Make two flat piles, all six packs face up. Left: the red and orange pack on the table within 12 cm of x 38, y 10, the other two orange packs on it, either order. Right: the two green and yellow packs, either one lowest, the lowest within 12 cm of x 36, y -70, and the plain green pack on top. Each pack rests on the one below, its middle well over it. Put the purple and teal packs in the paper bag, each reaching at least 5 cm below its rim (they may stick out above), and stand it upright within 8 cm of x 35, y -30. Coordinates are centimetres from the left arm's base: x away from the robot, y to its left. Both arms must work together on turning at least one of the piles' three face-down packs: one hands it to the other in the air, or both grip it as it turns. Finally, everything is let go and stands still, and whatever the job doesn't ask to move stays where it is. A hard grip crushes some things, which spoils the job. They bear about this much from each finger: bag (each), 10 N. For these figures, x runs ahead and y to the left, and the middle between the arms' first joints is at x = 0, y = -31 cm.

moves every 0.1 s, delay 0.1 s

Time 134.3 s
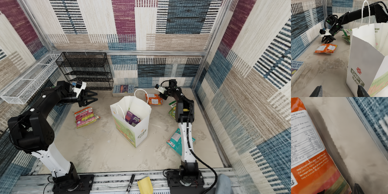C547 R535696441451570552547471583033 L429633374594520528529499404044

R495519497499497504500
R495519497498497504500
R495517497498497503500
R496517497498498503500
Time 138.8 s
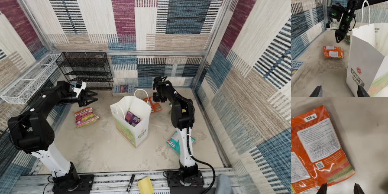C547 R531681407503595530600498495033 L429633374594520528529499404044

R500502500
R499502500
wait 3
R500502500
R500502500
R500502499
R500502499
R500502499
R498503500499503501525
R496503501499507503525
R491504503498518507512
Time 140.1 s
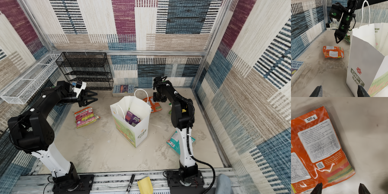C547 R530680408503595530600499494051 L429633374594520528529499404044

R488508503496527511500
R484516502494537515500
R482525499490543518500
R480528497488547520500
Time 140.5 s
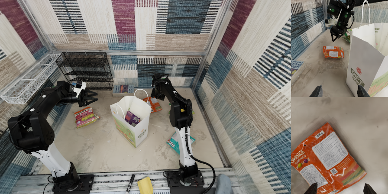C547 R526676411500594534595511469058 L429633374594520528529499404044

R479527498488550521500
R480525497489551521500
R481524496489551521500
R486529494488549519500
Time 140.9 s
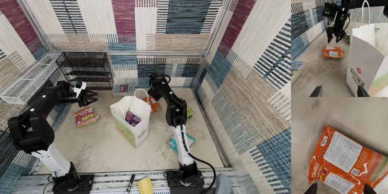C547 R520679414495595530567526430058 L429633374594520528529499404044

R490533493487548517500
R496535492487539512500
R498533491488531509500
R499527491490520505500
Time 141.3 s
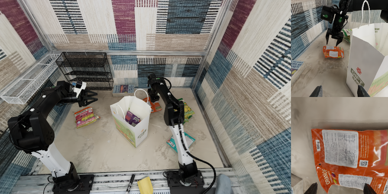C547 R517682414492596527527528408058 L429633374594520528529499404044

R500522492492511503500
R500520493493506501500
R500520493494503500500
R500520493494501499500
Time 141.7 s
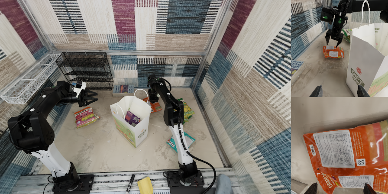C547 R517683414492596526514527405058 L429633374594520528529499404044

R501521492494500499500
R501520493494500499500
R501516493495500499500
R501511495496500499500
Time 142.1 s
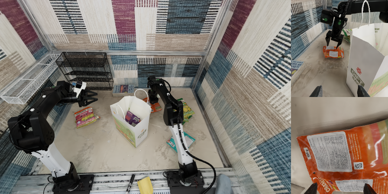C547 R517687413492597524513524404058 L429633374594520528529499404044

R500504496
hold
R500497500
R500497501
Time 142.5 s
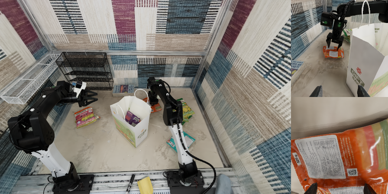C547 R517689412493598520513521403058 L429633374594520528529499404044

R500497501
R500497502
R500497502
R500497502
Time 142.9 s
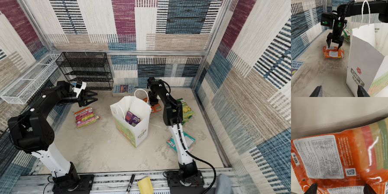C547 R517689412493598520513521403058 L429633374594520528529499404044

R500497502
R500498502
R500498502
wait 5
R500500501
R500502501
R500505501
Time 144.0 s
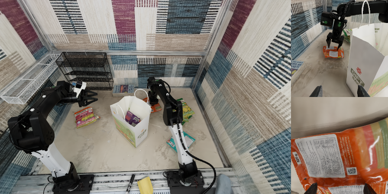C547 R517689412493598520513521403058 L429633374594520528529499404044

R500508500499500500500
R501509499
R501510498
R501512498
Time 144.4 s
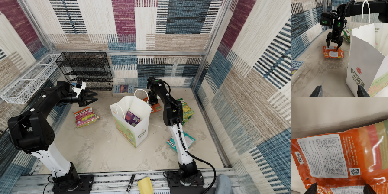C547 R517689413493597522513522403058 L429633374594520528529499404044

R501514498
R501516497
R502517496497500499500
R502515496
R501513497
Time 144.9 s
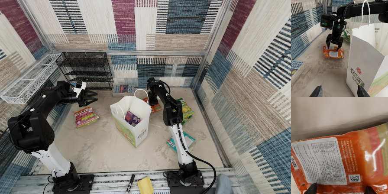C547 R517691413493597521513522403058 L429633374594520528529499404044

R501515496
R502514495
R503514493496500499500
R503513491495500499500
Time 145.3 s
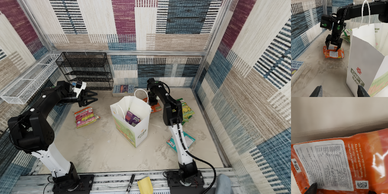C547 R516693414492597523513524404058 L429633374594520528529499404044

R504513490495500499500
R504513490495500499500
R503513490495500499500
R500500500500500500500
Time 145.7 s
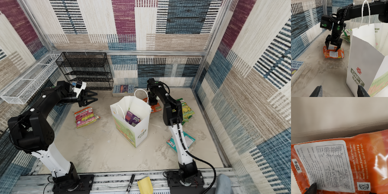C547 R516693415492597524513525404058 L429633374594520528529499404044

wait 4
R500501500
hold
hold
hold
R500505500
R500506500
R500507500
R500508500
R500509500
R500510500
R501510499500496499500
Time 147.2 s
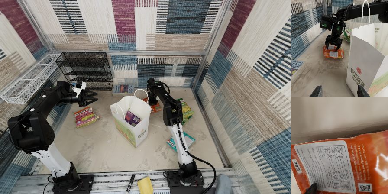C547 R516693415492597524513525404058 L429633374594520528529499404044

R502511499500493498500
R503510498500486496500
R505510497500480494500
R507510496500476492500
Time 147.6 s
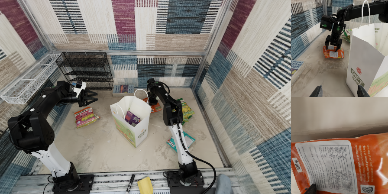C547 R515694415491596525519526405058 L429633374594520528529499404044

R509510495500474491500
R510511494500473490500
R511511493500472489500
R512511493499472489500
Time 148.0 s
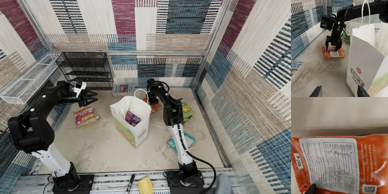C547 R514694415488596525542528414058 L429633374594520528529499404044

R514511493499473488500
R515512494499473488500
R516512494499473488500
R517512495499473487500
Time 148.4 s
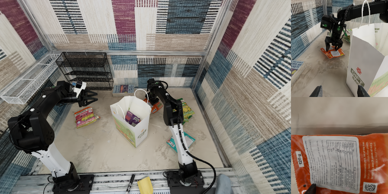C547 R514694415488596525564527429058 L429633374594520528529499404044

R518512495499473487500
R518513495499474488500
R519513496499474488500
R520514496499474488500
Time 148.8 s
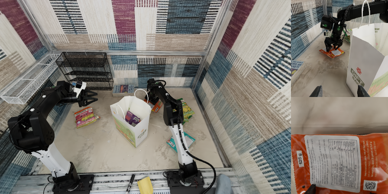C547 R514694415488596525583524449058 L429633374594520528529499404044

R520514497499474488500
R519514497499474488500
R519514497499474488500
R518515497500474488500
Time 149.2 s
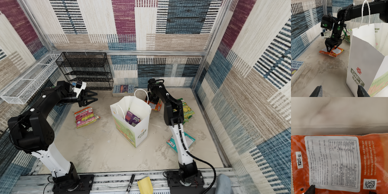C547 R516694415488596525594519472058 L429633374594520528529499404044

R518515498500474488500
R517515499500475488500
R517514499500475488500
R518515499500475488500
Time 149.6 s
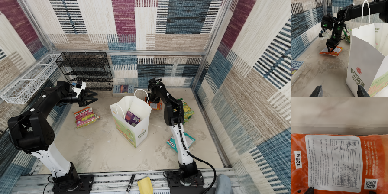C547 R517694415489596525599512497058 L429633374594520528529499404044

R517516499500474488500
R516517500500474489500
R515517500500474489500
R515518500500474489500
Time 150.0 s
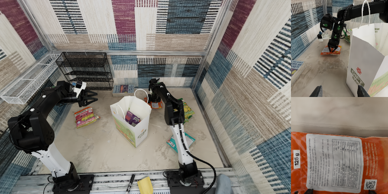C547 R518694416490596525597505523058 L429633374594520528529499404044

R514519500500474489500
R514520500500474489500
R514521500500474489500
R513521501500474489500
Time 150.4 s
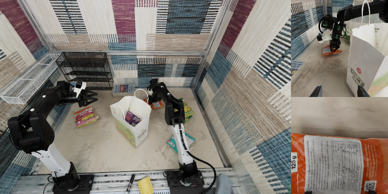C547 R519695416490596524588497547058 L429633374594520528529499404044

R513521501500474490500
R513521501500474490500
R513521501500474490500
R513522500500474490500
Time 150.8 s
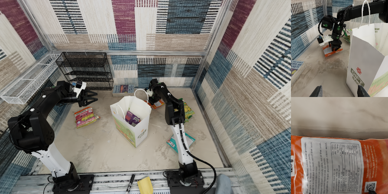C547 R520695416491596525573490567058 L429633374594520528529499404044

R513522500500474490500
R512522500500474490500
R512522499499474490500
R512522498499476490500
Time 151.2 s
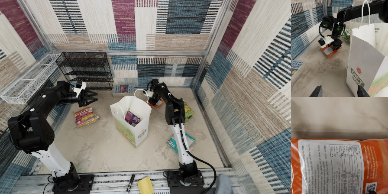C547 R521696417491596526553483583058 L429633374594520528529499404044

R512523497498478490500
R511524497498483492500
R511524496497487493500
R511524496497492495500
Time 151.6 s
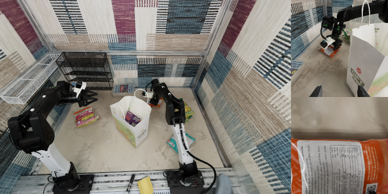C547 R521696418491596527534478591058 L429633374594520528529499404044

R511524495496496496500
R510525495496498496500
R510524495496499497500
R500500500500500500500
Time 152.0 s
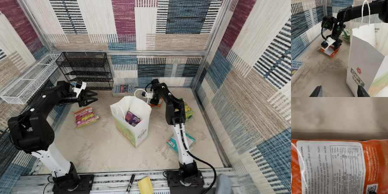C547 R521696418491596527529476593058 L429633374594520528529499404044

hold
hold
R503501501
R504501501
R503501501
R502501500
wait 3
R501500500
R501499499
R501496498
R501492497
R502487496
R502482494
R503476492
R503471491501500500500
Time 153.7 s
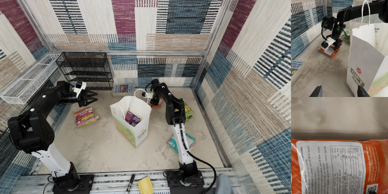C547 R522696418491596527529477593058 L429633374594520528529499404044

R503462490503500501500
R504453489506500501500
R503451492508500502500
R502451498510500502500
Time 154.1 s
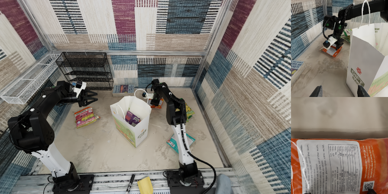C547 R523694414492597524529479594058 L429633374594520528529499404044

R500461504509500502500
R500472504507500502500
R500480503506500502500
R500480503506500502500
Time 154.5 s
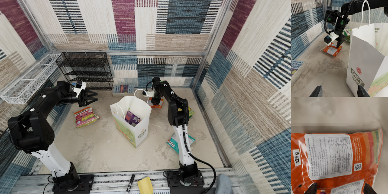C547 R523688413492596527529476593058 L429633374594520528529499404044

R500480503506500501500
R499476505506500502500
R499476506506500502500
R500482505505500501500
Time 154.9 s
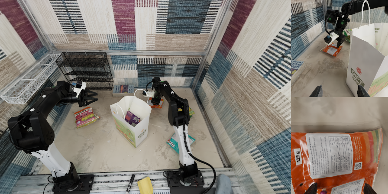C547 R523686413491595529529475592058 L429633374594520528529499404044

R500490503503500501500
R500499502
R500504500
R500505499
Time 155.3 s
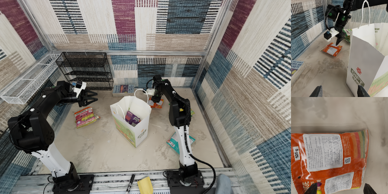C547 R523681414490594533530471591058 L429633374594520528529499404044

R499505499
R499505499
R499505499
R499505499
R500505499
R499505499
R499505499
R500505499
R500505499
R499504499
R500504499
R500504499
R500504499
R503501498501499499484
R506497498502498499484
R516486496508495498492
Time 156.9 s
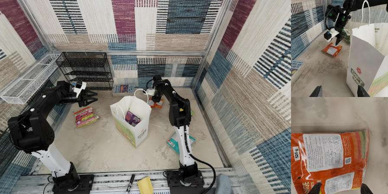C547 R523683414490594532529472591046 L429633374594520528529499404044

R525466499515493497500
R530447500523491497500
R529431507530489497500
R520435507534487496500
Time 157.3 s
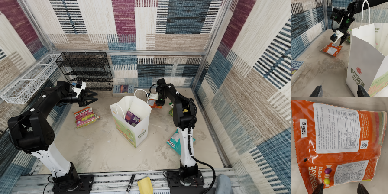C547 R532684408492594534523469592042 L429633374594520528529499404044

R512447505534486495500
R503464500533486495500
R499471500533486495500
R492474499535485495500
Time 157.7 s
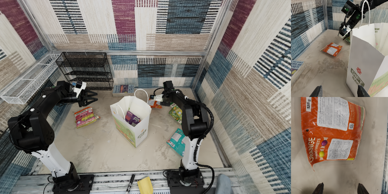C547 R537677403490584553510448585042 L429633374594520528529499404044

R487472500538485495500
R477477499539486496500
R467482497539486496500
R460486498538487497500
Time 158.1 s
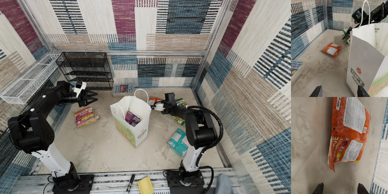C547 R535684395485572568496431572042 L429633374594520528529499404044

R461486499536489497500
R471478507533494499500
R480477511527497500500
R491474514521500501500
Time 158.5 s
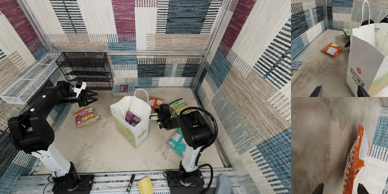C547 R524691389475557578484418555042 L429633374594520528529499404044

R496472514517502502500
R498474511513502501500
R499480508510502501500
R499485505508502501500
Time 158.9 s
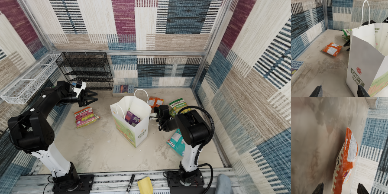C547 R523687391474549583484413546042 L429633374594520528529499404044

R499486505507502501500
R499488504506502501500
R499491503504501500500
R500494502
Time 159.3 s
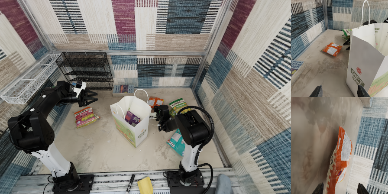C547 R522685392475545586485411542042 L429633374594520528529499404044

R500497500
R500498500
hold
hold
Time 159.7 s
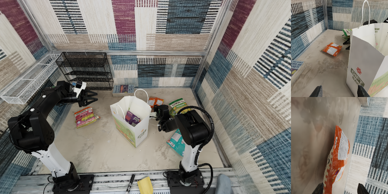C547 R522684393476543587485410541042 L429633374594520528529499404044

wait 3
R499502500
R499505501
R497513502501500500500
R496523504502501500500
R496531505
R497533506502502499500
R498520510503502500500
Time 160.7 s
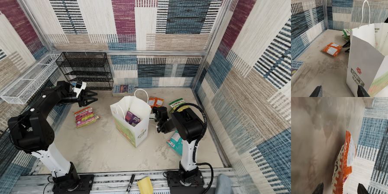C547 R521691393476543587484410541042 L429633374594520528529499404044

R498509513504501501500
R497503517503501501500
R497503520
R496504523
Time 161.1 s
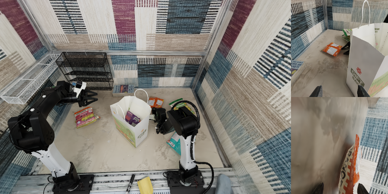C547 R520694396476541588485409538042 L429633374594520528529499404044

R497504524
R498506521
R499509518
R501511513497501499500
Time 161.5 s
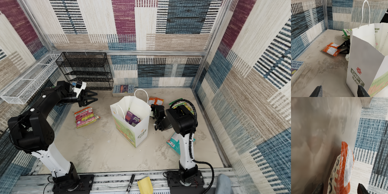C547 R517692402476537590486407535042 L429633374594520528529499404044

R502513510496500499500
R503512507496500499500
R503510505497500499500
R501508504497500499484
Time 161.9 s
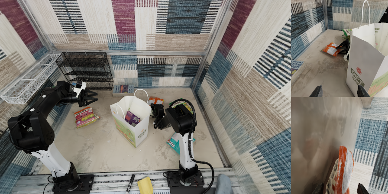C547 R517693404476538589485408535042 L429633374594520528529499404044

R502508504497500499484
R502508504498500499491
R503507505
R502506505
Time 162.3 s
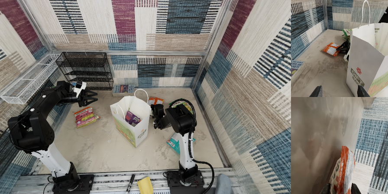C547 R517693404476539589485408536026 L429633374594520528529499404044

R502507505
R502506504498500500484
R502506502498500500484
R502504501498500500492
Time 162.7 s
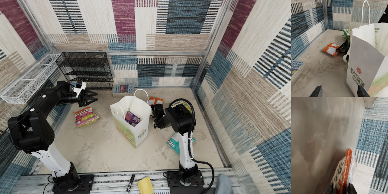C547 R517694405476539589484408537015 L429633374594520528529499404044

hold
R500502500
R500502499
R500502499
